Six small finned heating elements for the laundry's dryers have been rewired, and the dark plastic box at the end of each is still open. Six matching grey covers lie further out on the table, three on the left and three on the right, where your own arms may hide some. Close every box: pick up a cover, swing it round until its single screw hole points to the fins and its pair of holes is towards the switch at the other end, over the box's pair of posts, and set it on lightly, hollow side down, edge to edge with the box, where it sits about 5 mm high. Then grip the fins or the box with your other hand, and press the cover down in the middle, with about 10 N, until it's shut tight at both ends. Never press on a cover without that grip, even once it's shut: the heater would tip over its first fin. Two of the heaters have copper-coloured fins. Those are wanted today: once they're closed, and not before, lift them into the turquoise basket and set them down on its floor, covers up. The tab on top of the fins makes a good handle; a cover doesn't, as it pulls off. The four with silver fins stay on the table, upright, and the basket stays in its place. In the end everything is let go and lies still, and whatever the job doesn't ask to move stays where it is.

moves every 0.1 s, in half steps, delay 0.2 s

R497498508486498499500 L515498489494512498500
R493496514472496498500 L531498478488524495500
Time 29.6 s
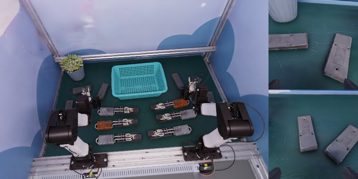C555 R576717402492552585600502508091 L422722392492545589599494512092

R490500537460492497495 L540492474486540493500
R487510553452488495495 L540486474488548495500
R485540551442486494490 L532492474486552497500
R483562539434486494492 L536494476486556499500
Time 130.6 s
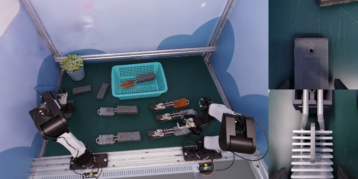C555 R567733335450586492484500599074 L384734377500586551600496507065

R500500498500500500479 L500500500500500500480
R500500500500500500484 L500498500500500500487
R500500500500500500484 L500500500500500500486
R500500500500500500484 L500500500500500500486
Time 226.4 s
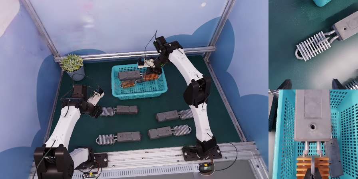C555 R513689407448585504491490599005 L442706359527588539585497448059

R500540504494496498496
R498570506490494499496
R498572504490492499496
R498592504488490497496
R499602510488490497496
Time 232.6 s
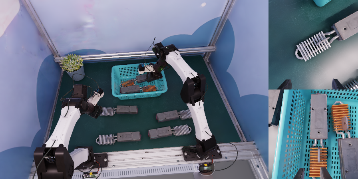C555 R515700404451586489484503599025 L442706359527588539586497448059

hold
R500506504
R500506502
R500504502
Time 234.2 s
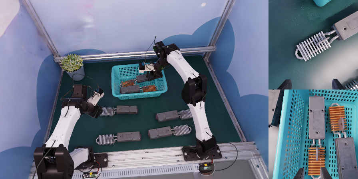C555 R515698404450586492485501599025 L442706359527588539586497448059

hold
hold
hold
hold
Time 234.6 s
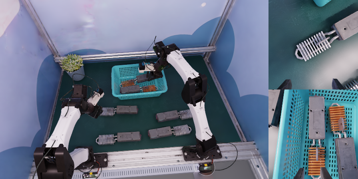C555 R515698404450586492485501599025 L442706359527588539586497448059

done
